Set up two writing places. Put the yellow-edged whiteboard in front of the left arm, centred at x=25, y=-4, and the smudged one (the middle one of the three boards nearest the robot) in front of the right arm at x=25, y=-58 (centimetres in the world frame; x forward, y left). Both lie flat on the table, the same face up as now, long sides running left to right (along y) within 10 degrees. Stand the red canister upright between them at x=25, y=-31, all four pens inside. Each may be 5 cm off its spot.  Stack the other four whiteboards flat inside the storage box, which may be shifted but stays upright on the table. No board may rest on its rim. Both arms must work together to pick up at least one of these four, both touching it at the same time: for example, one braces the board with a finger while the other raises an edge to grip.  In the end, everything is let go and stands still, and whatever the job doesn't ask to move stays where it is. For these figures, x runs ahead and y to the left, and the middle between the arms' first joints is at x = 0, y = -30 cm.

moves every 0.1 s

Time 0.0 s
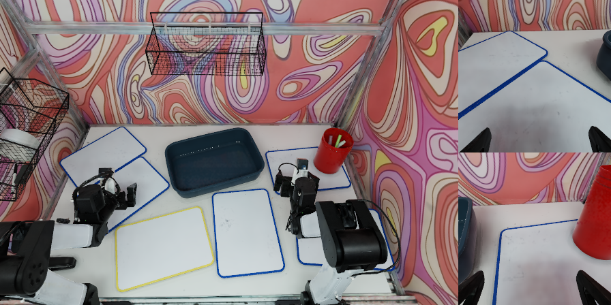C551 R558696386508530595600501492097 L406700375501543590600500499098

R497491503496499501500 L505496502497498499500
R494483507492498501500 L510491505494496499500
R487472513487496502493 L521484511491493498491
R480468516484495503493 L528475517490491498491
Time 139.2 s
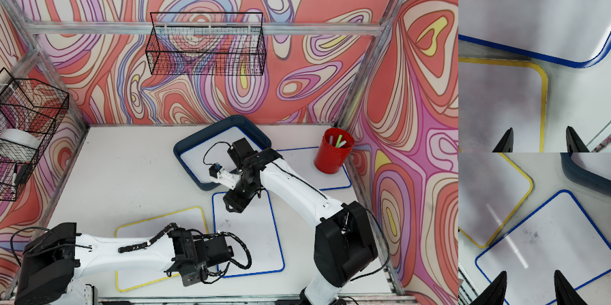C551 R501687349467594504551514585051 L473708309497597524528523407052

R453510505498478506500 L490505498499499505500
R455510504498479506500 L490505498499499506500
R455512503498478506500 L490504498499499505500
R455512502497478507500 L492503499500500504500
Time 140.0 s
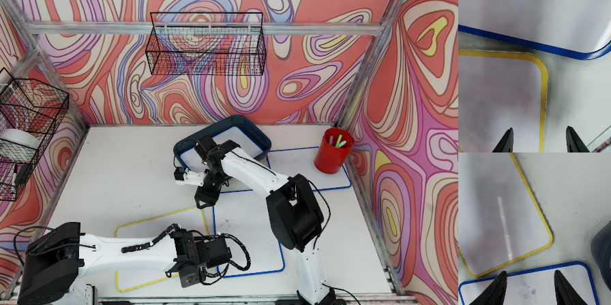C551 R475696357460591489515518597051 L471709308493597523528524407052

R463518494494478506500
R466518493494478506500
R469517492494479505500
R479513488494484504500
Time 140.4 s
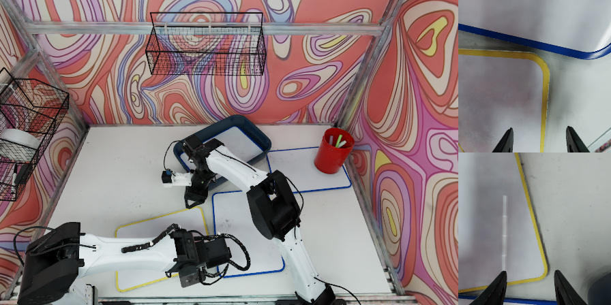C551 R465702359458589481496520598051 L471709308492597523528524407052

R484512487494486503500
R487511487494487503500
R486512489494487503500
R488514487493488502500
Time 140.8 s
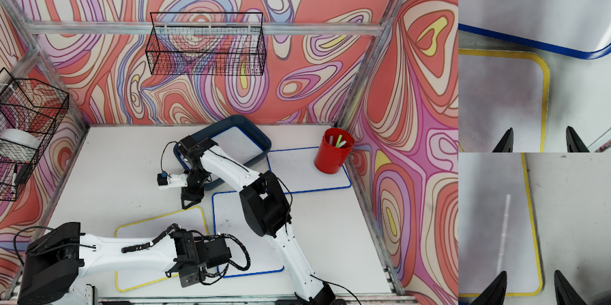C551 R461705360458587476486520597051 L471709308492597523528525407052

R490513486493489502500
R492511486493490502500
R493509486494492502500
R493510486494492502500
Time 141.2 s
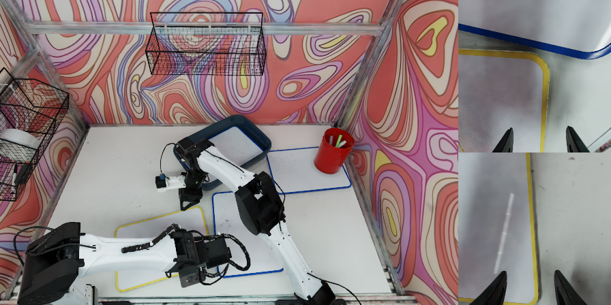C551 R459707360458586472479521596051 L471709308492597523528525407052

R493511486494492501500
R494510487494493501500
R496508486494494501500
R498505485494496500500
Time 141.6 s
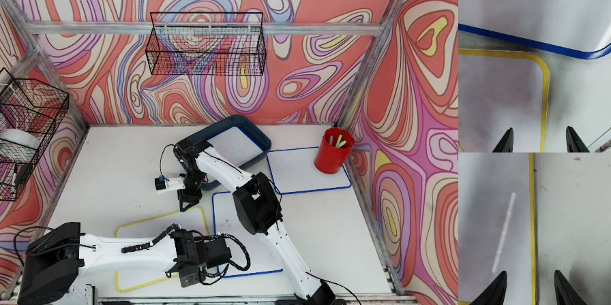C551 R458709360458586470475521595051 L471709308492597523528525407052

R497503486494496500500
R497504487494497500500
R497504487494497500500
R498505488495498500500
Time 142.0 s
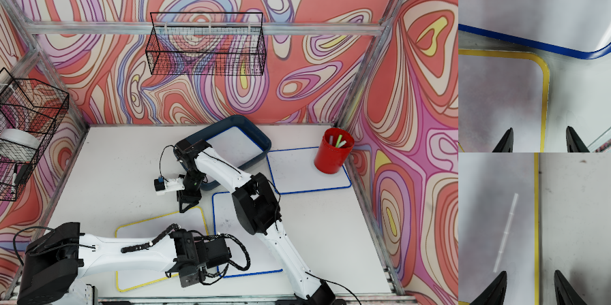C551 R458709358459585467473523593051 L471709308493597523528525407052

R499503492496498500500
R500501496
hold
hold
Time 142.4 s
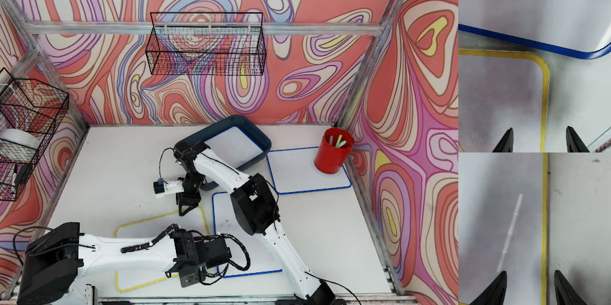C551 R457710356459584464472526592051 L471709308493597523528525407052

hold
R500499502
R500499502
hold
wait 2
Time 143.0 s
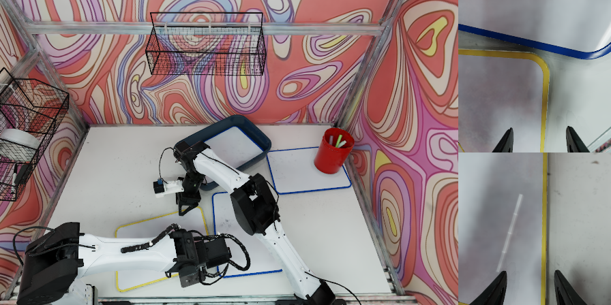C551 R457710356459584464471526592051 L471709308493597523528525407052

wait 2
R500505501 L499504500
R499512500 L498511500
R499520499500501498500 L497517500499500501500
R500528498500501497500 L498520501
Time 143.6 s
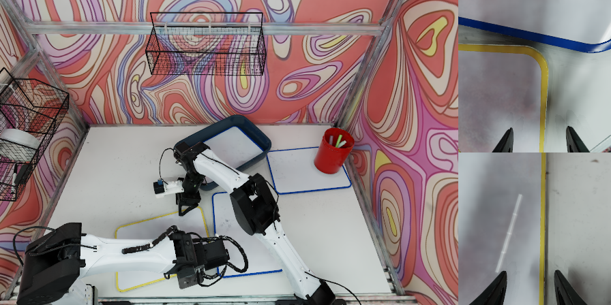C551 R457711356459584464471525592051 L469711308492597523527524407052

R502532497499501495500 L500521501
R503533496499501494500 L499523501498500501500
R503529496500501494500 L499522501
R505530496500501494500 L500520500498500502500
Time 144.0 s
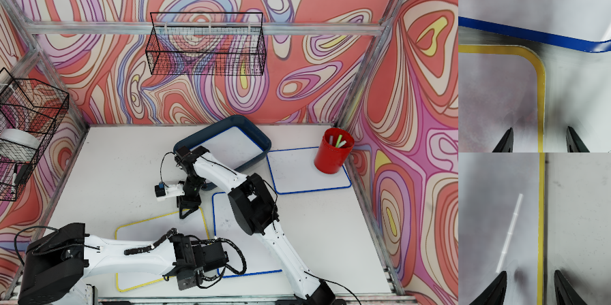C551 R457715356459583463471527592051 L469714308492597523526525407052

R504524493500501495500 L500516505
R504517490501501496500 L500512510499499501500
R508514481498501494500 L497509519501498501500
R510512473495500493500 L495506528503497501500
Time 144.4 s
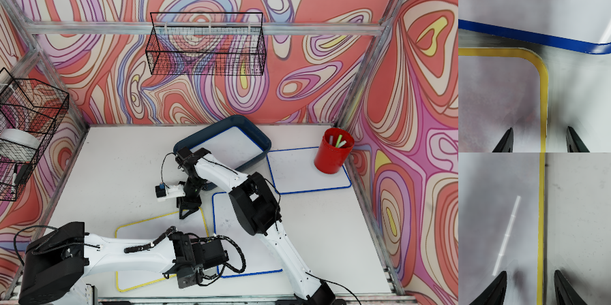C551 R457716355456583465471524593051 L469714310493597523526524406052

R513512464490500490500 L491504533507496504500
R515511457486499488500 L487504532510497506500
R509511466487502490500 L483506525509501507500
R505510470487504491500 L477506527509502507500
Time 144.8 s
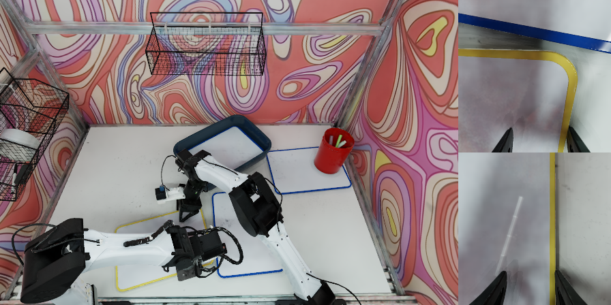C551 R457715353456582464472526592051 L468714314494597525526526407052

R497510476486508494500 L467505531509504506500
R490510480486511497500 L457503534509506506495
R482510483485513499500 L449501537510509507495
R479511482484514501500 L450500538511511507500
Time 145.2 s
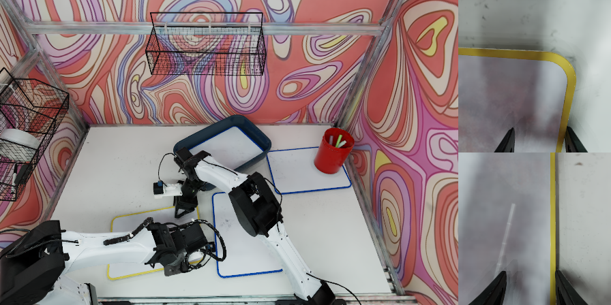C551 R452716358449581471481523596051 L458714317498597525519525405049

R485510476483511500500 L462499535511508506500
R485510473482509500500 L469499535511508505500
R487509471482507500500 L476495534511507504500
R486510472484506500500 L475496539513506503500
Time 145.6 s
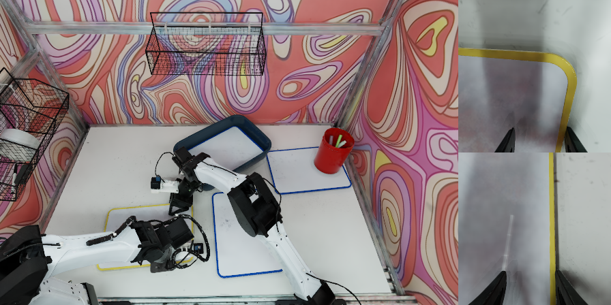C551 R448715360443577473489526596051 L451714319498597524510524404048

R487511476486506500500 L475497542513506501500
R490511472485504499500 L484494537513505502500
R491511469485502499500 L491494535513504501500
R491512467485501499500 L493492533513502500500
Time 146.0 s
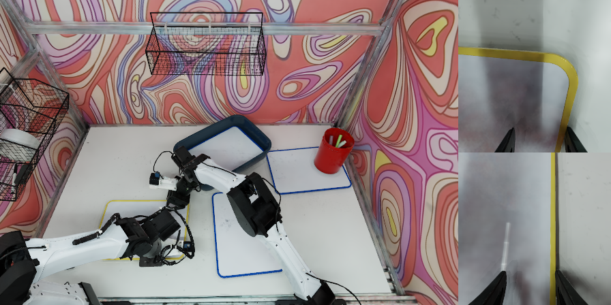C551 R444715364437575479497525597051 L443714322499597524502524403048

R491512466486500499500 L493491533514501500500
R491512466486500499500 L494490532514500499500
R493512465486499498500 L498488531513499499500
R494512465486498498500 L500489531513498498500
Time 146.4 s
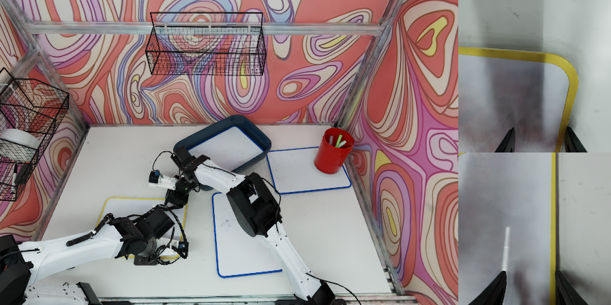C551 R443715365435573480499526597051 L440714323499597525498525403048

R495511465487498498500 L502489531513498498500
R495511464487497497500 L503489530513497497500
R496511464487497497500 L504489530513497497500
R497511463487496497500 L506489529513497497500
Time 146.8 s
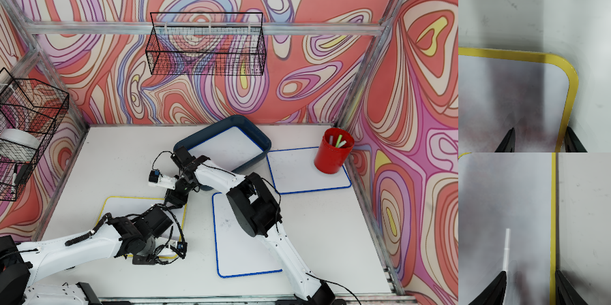C551 R442715365434573480500526596051 L439714324499597525497525403048

R498511463487496497500 L506489529513496497500
R500500500500500500500 L500500500500500500500
hold
R499500498
R499500497
R499501497
R499501497
R499501497
R499501497
R499501497
R499501498
R499501498
R499500498
R499500498
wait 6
R500498502 L500498498
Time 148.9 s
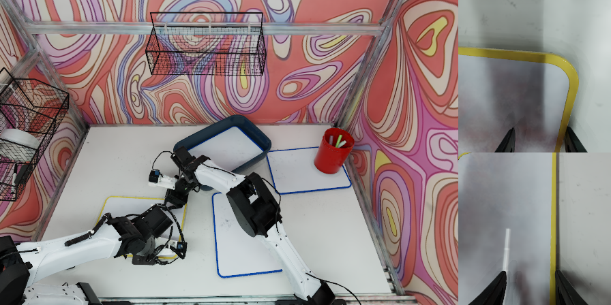C551 R442715365434573480500527596051 L439714324498597525496525403048

R500495504 L500495495
R504485507 L500484491
R510475509 L500474487
R519466504500503500500 L500474487
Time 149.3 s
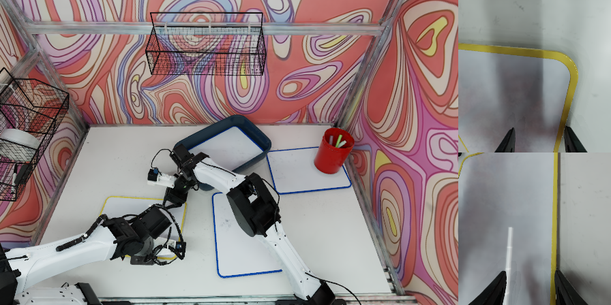C551 R442713364436573477500530596051 L439709324500596529497529404048

R527462500500507499500 L499478488497499500500
R529460498501509499500 L495489485494499502500
R534452502503513500500 L495495485493500503500
R537453507505516500500 L497497486494500502500
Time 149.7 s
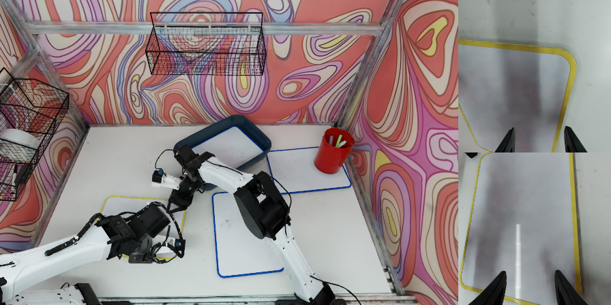C551 R450706357438574475506536593051 L439705323499595530497530405048

R543459508505519499500 L499497489494500501500
R534468513506516499500 L499498489494500501500
R535473515506517498500 L506494497495503500500
R539477516506518498500 L513491504494506501500
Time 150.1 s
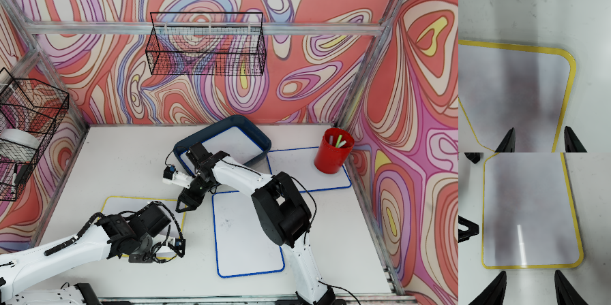C551 R460700354437576481518538591051 L440704324499595530497530405048

R548479513505521496500 L519488509494509501500
R539478516506518498500 L515493504493508501500
R538478519507518498500 L516494506493511501500
R540482518506518498500 L520494510492514502500
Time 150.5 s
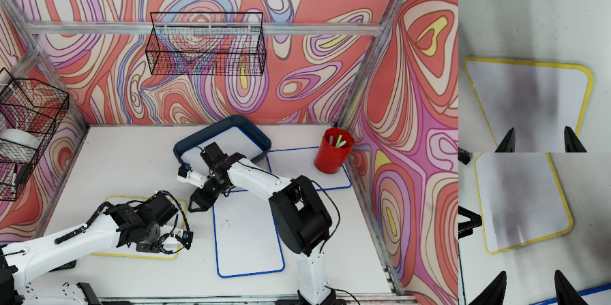C551 R470697353438578487531539587051 L445701329501595532490532406048

R549486515505520496500 L528492517492517501500
R540485516506517497500 L523495510492515501500
R541485517506517497500 L522497507492516500500
R544488516505518496500 L524499508491518501500
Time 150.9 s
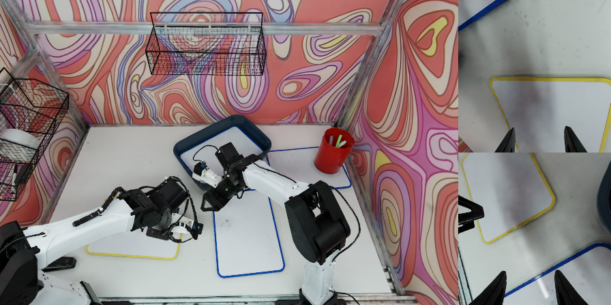C551 R483696353440580494546540579051 L454697339504595531476531408048

R552492514504520494500 L529498513491520500500
R541491515505516495500 L521500506491515500500
R541492514505516495500 L520502503491516500500
R545495513504517495500 L522503504491518501500
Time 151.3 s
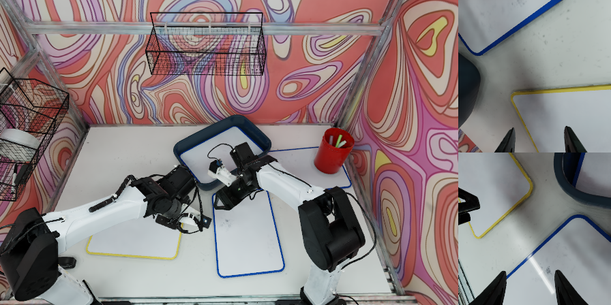C551 R493696354443582500558539571051 L461695346507595530463531412048

R553497512503520494500 L528503509491521501500
R557497515503522493500 L528506510491522500500
R556498515503522492500 L527507508490523501500
R553501513502521492500 L525508506490522501500
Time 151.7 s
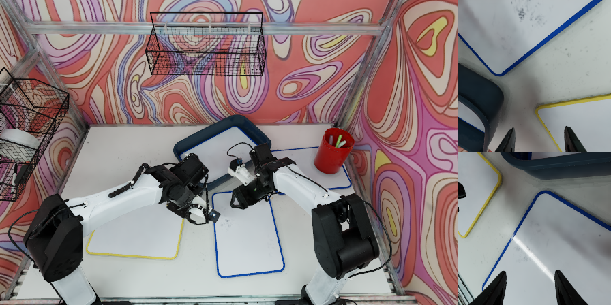C551 R508697356448585507572539558051 L470695354512595528447530421048

R554504513502521492500 L525510505490523501500
R555506513501521491500 L524512503490524501500
R551505513502520491500 L521513500489522501500
R549507515502521491500 L520516498489523501500
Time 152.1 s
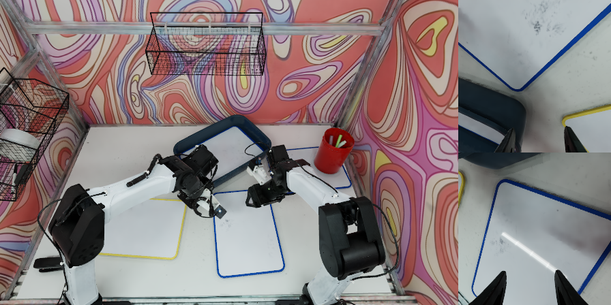C551 R521701358455589511583537542051 L478697361515596525432529433048

R546509514502521491500 L517517496489523500500
R543509515503520491500 L515518494489522500500
R534505514504515493500 L510515490490517500500
R528507515504514493500 L508517487490515500500
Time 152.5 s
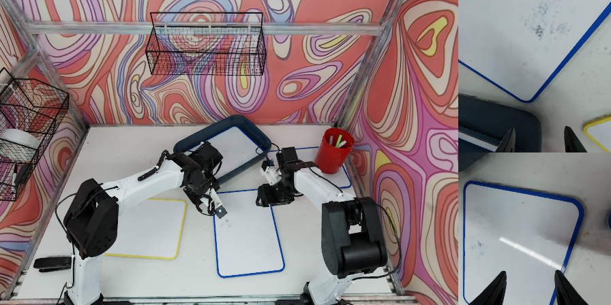C551 R529704360461591515590534528051 L482700364518596521421527445048

R524509516504513493500 L506518485490514500500
R523512515503513493500 L506519486490513500500
R523513514503512493500 L506519487490512499500
R522510513503511493500 L506516488491510499500
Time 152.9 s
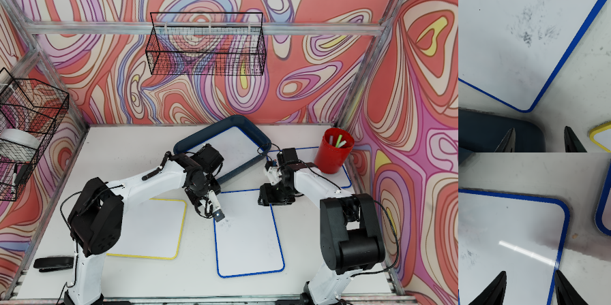C551 R531708361465592516593532520051 L483703364518597518415525453048

R521508513504511494500 L506514488491509498500
R520506512504509494500 L506513487491508498500
R519506512504509494500 L504514486491507498500
R518506511504508494500 L503516485491507499500
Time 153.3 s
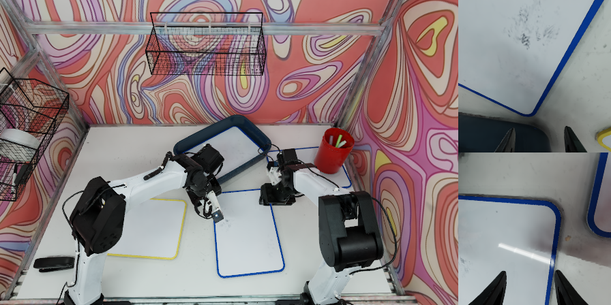C551 R533710362468593517594530516051 L484704365520596517413526458048

R517505511504508495500 L501517484490506499500
R516503510504506495500 L500517483490505500500
R515502508504505495500 L499517482489504500500
R515501508504505495500 L499516482489503500500
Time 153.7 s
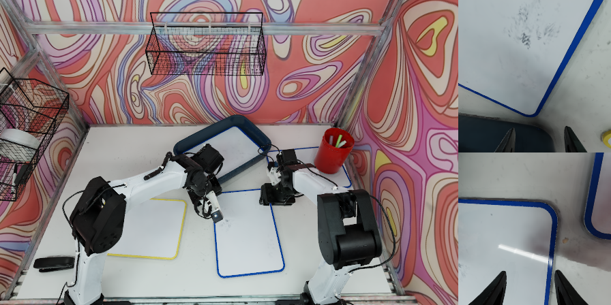C551 R533711363468593517595530514051 L484704365521596518412526461048

R515500508504505496500 L499516482489503500500
R515500508505505496500 L499516481489502500500
R513499507504504496500 L498514483490502501500
R509498505503502497500 L499508487492501500500
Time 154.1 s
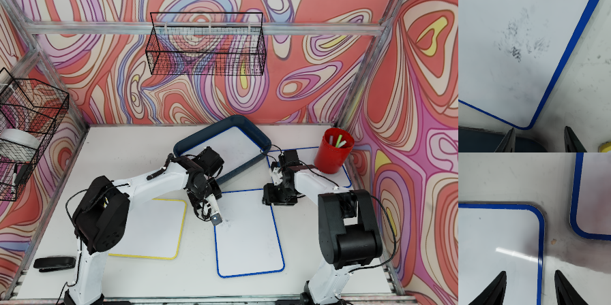C551 R536712364472594519596526511051 L484708362521597511411524461048

R504496504503501499500 L500503492495501500500
R502495503 L500499496
R500496501
R499496500 L501498501
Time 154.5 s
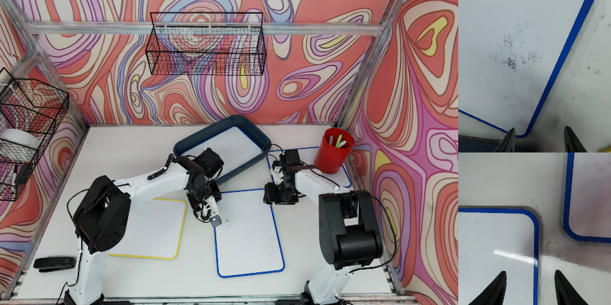C551 R537711365473594522596525510051 L484709360521597507411522461048

R499497499 L501498502
L501498503
L501498503
L501498503
L501498503
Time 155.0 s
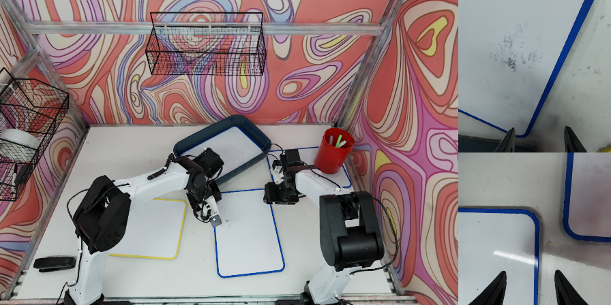C551 R537711365473594522596525510051 L484709360521597507411522461048

L501498502
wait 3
R500505499 L500505501
R500511500 L500511502
R500518498498501500500 L499520500500500501500
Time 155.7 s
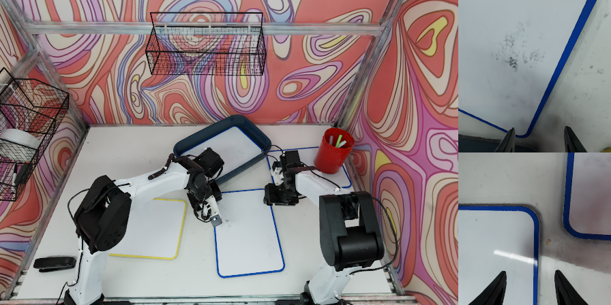C551 R537712364473594522596525510051 L484709361521597507411523461048

R500523498498501499500 L498527499499501502500
R501527496496501499500 L495529496498501503500
R501531494494501499500 L494530494497500504500
R499525497496501499500 L496522496498500503500
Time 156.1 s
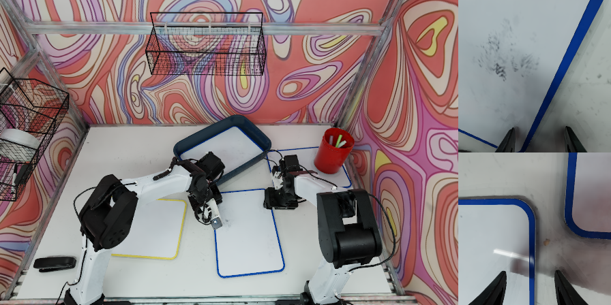C551 R537716363473594520596525510051 L484714361520598506410521461048

R498522499497501499500 L498522497
R491520502498500499500 L506518499499500501500
R486516502499500499500 L515514501500500501500
R478515502499499501500 L525510503501501498500
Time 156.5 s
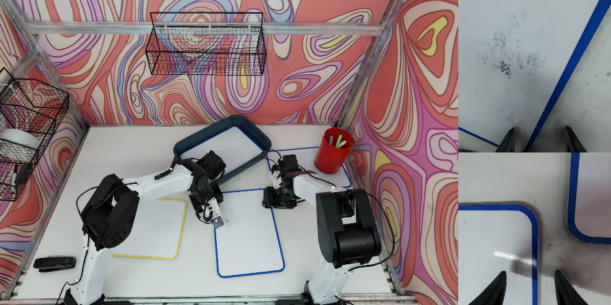C551 R536716364473594522596525509051 L486714362521598507411522461048

R473513499498498503500 L532509503502501496500
R472513499497496505500 L535507497501502493500
R469510502499494508500 L535502492500503490500
R475512504498487506500 L529500484497502490500
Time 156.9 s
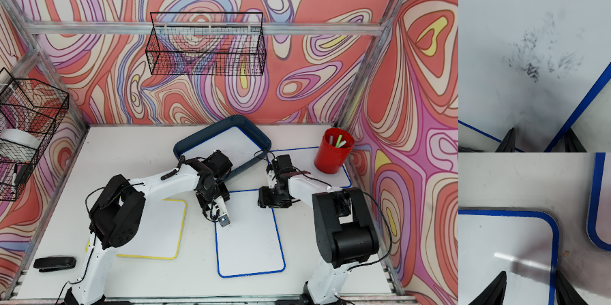C551 R532716365473593523596526511051 L491714364522597509411524462048

R475511506498480507500 L531499478495502488500
R474509505497472508500 L534498471494502487500
R474511499495468508500 L536496464493503486500
R473509493492463509500 L539493459491498485500
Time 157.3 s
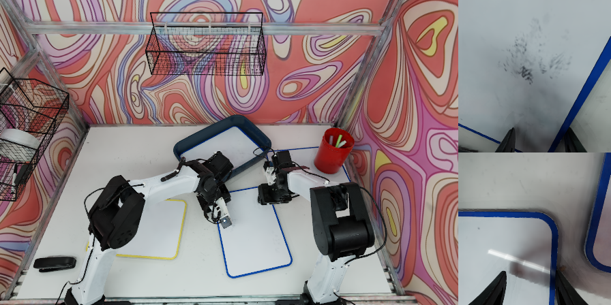C551 R532716369472594521594523524051 L492714361524597508412525460048

R470508493492457510500 L539493458490492484500
R471509485491460510500 L542492460490485483500
R471511477490462510500 L543490463490481482500
R472511473488464510500 L544488468491477481500
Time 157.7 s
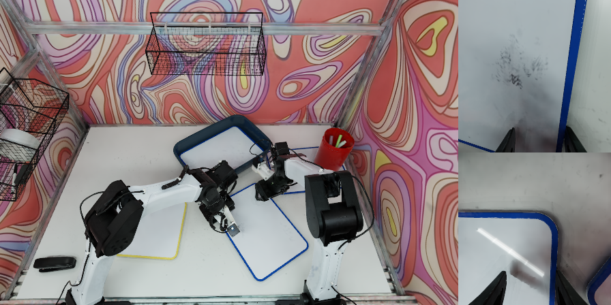C551 R530716373467594510581523554051 L496714351526596504420524445048

R473511470487465510500 L544486472493475480500
R475510465485466509500 L544484476495473480500
R476511461484466508500 L545484479496472480500
R478512457483466507500 L545483482497472480500
